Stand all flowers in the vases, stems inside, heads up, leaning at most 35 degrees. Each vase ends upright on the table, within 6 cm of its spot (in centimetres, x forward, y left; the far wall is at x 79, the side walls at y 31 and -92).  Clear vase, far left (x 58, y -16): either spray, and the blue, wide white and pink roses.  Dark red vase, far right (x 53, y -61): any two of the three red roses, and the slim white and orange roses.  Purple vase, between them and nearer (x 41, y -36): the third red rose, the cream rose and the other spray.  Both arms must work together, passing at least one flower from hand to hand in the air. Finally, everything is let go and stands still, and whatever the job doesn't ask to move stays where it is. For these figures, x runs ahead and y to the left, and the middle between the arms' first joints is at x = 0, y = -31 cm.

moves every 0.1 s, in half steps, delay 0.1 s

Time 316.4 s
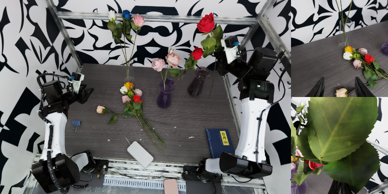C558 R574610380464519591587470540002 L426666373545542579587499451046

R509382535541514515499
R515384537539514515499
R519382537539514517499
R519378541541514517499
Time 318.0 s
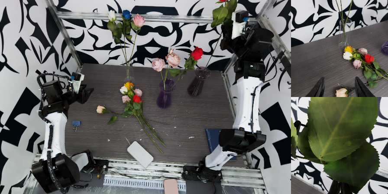C558 R584597403475497597595478524002 L426666373545542579587499451046

R503446486522500500499
R501448482520500500499
R501448482520500500499
R501450484518500501499
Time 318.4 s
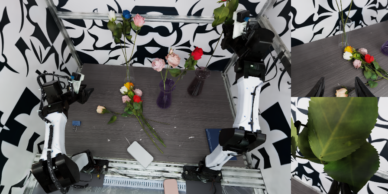C558 R584597404475496597594477524002 L426666373545542579587499451046

R501452484518500501499
R501452484518502501499
R501450482518502501499
R501450482518502501499
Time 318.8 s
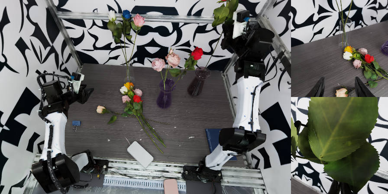C558 R584597404475496597594477524002 L426666373545542579587499451046

R498450480518500501499
R499450482518500501499
R501450482518502501499
R501450482518502501499
R501450482518502501499
R501450482518502501499
R498450480518500499499
R499450482518500499499
R499450482518502501499
R501450482518502501499
R501450482518502501499
R498450480518500499499
R499450482518500499499
R499450482518502501499
R501450482518502501499
R501450482518502501499
R498450480518500499499
R501460486518502499499
R501472490518502497499
R502496496516502495499
R502512496515502493499
R499516490519502492499
R496506478527502492499
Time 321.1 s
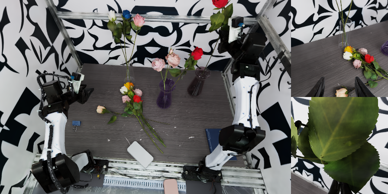C558 R586613409475504597595480526002 L426666373545542579587499451046

R493466464533502491499
R493452460539502491499
R493450462541502491499
R493464462538502493499
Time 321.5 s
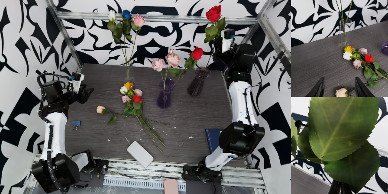C558 R586626409474504597594479526002 L426666373545542579587499451046

R496478470534502493499
R496484474534502493499
R496482474534502493499
R499480482530502496499
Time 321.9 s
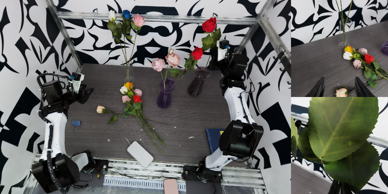C558 R586639410474505597594479526002 L426666373545542579587499451046

R501478492524502496499
R502472498522502498499
R507492517508502501499
R512512529498502504499
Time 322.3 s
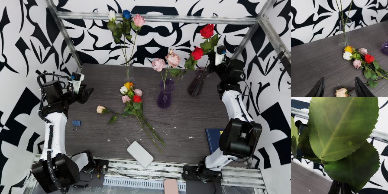C558 R586643410474504597594479526002 L426666373545542579587499451046

R515516535493502507499
R510490523
R509472515502502504499
R509464511504502504499
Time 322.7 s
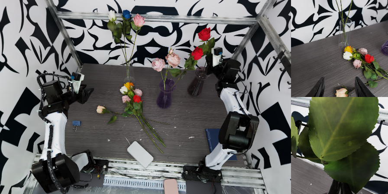C558 R587654416474514596595484528002 L426666373545542579587499451046

R509468513504502504499
R509474513504502504499
R509474511504502504499
R509466507508504503499
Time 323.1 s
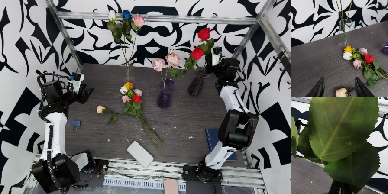C558 R588657418474518595595487528002 L426666373545542579587499451046

R506460506510504503499
R506460504512504501499
R506464506512502501499
R506466506512502501499
R506464506512502501499
R506464504512502501499
R506464504512502501499
R506464504512502501499
R506464504512502501499
R506464504512502501499
R504464504512502501499
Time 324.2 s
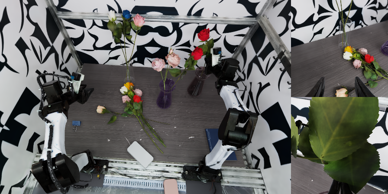C558 R588658418474519595595489528002 L426666373545542579587499451046

R502464504512502499499
R500466502510502499499
R500468500510502499499
R500470500510502499499
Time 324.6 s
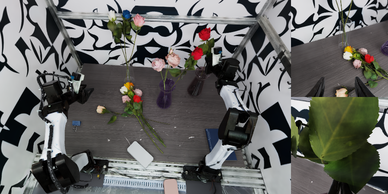C558 R589658419475518595595489528002 L426666373545542579587499451046

R500470500510502497499
R500472500510502497499
R500474500508502497499
R500474500508502497499
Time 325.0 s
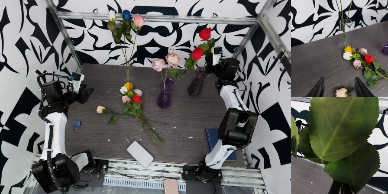C558 R589657419475517595596489527002 L426666373545542579587499451046

R500474500508500497499
R500474500508500497499
R500474500508500497499
R500474500508500497499
R500474498508500497499
R500476498508500497499
R500480498506500498499
R500482498
R500484498
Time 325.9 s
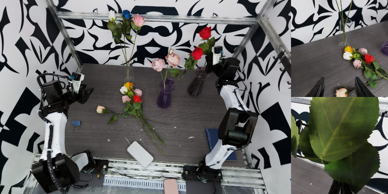C558 R589656419475516595596488527002 L426666373545542579587499451046

R500486498
R500486498
R500486498
R500486498504500500540
R500486498504500500540
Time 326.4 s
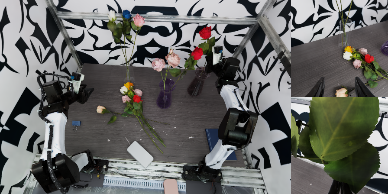C558 R589656419475516595596488527015 L426666373545542579587499451046

R500486498504500500530
R500488498504500500506
R500488498
R500490498
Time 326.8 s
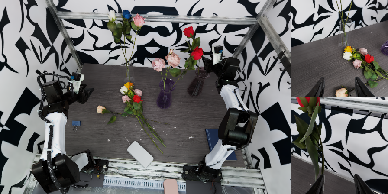C558 R589655419475515596595488527046 L426666373545542579587499451046

R500492496
R500492496
R506490473
R512488449
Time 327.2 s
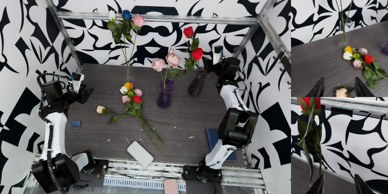C558 R589655419475515596596488527046 L426666373545542579587499451046

R514484421
R508476399502500498500
R500464400
R480478403500496494500
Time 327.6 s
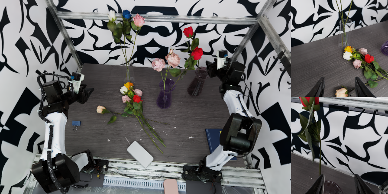C558 R593654408477515596596488525046 L426666373545542579587499451046

R464502407491494493500
R459524419485494493500
R446540428479496492496
R435552435475496490500
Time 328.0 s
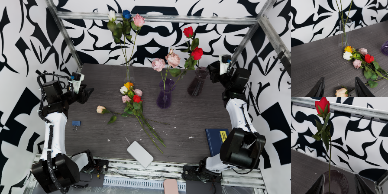C558 R590651396477516596596485525045 L426666373545542579587499451046

R421562436471498490500
R442554448475500492500
R450556450475502490500
R450560448473504490500
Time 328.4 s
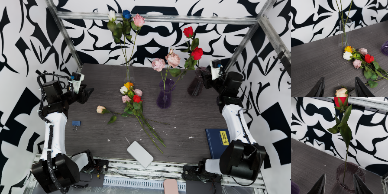C558 R579654390475524594594484529042 L426666373545542579587499451046

R435570439471502488500
R448558446475502490500
R454556446475504488494
R454560446473506488494
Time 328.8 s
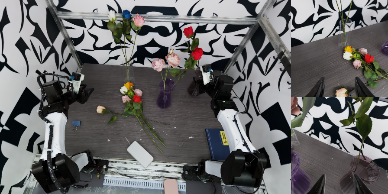C558 R570659384476533591593482531040 L426666373545542579587499451046

R439568437471504486500
R456560445475504488500
R462560445475506488500
R459562443473508488500
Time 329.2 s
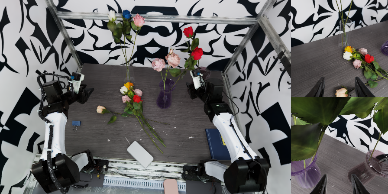C558 R560663378477542588592480534037 L426666373545542579587499451046

R445568434471506488500
R461558443475506490500
R467558444475508488495
R465560445473510488495
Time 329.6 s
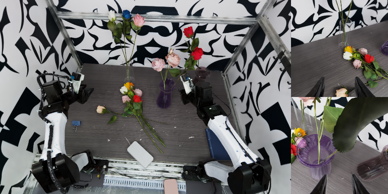C558 R550668372478551583591479537035 L426666373545542579587499451046

R447564436471508486500
R464554447477508488500
R468552456477510486500
R465552465477512486500
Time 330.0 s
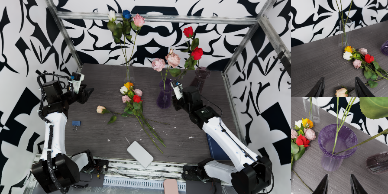C558 R539674364479559578589479540032 L426666373545542579587499451046

R447556462473510484500
R461542467479508488500
R466540471481510487494
R462540473481512485494
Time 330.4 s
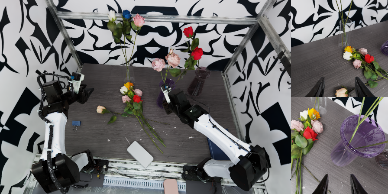C558 R529680361482568572589479541030 L426666373545542579587499451046

R444544472479510484500
R458540473481508485500
R468542472481510483500
R466540471481510483500
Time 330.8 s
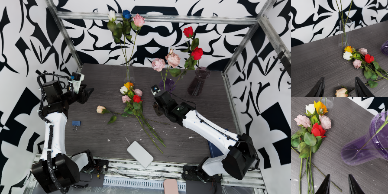C558 R518685359486574566588479542027 L426666373545542579587499451046

R445544468478508482500
R463542469481506483500
R469544468480508481493
R469544466478510480493
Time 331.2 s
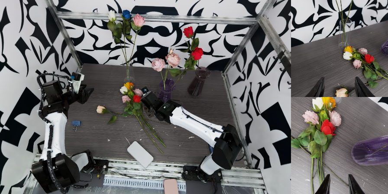C558 R506690357489580559588480543022 L426666373545542579587499451046

R449544466478508478500
R467542466480506479500
R475548466478506478500
R477548466478508476500
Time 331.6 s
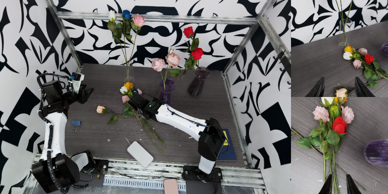C558 R496694355493584553588480543020 L426666373545542579587499451046

R463548467478506476500
R479546464480504476500
R501552466480504474500
R516550473480504476500
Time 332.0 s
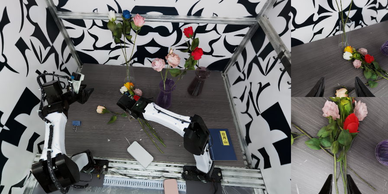C558 R486700354497588548588479543020 L426666373545542579587499451046

R512548477482504475500
R512550475482504475500
R516540475484502479500
R524534474486500479500
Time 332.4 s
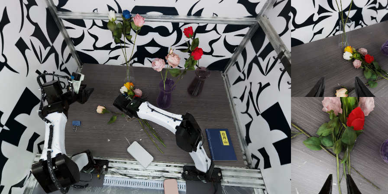C558 R484705354502590543588478542020 L426666373545542579587499451046

R530530476488500481500
R528530480488500481500
R529532482488500481500
R529536482488502481500
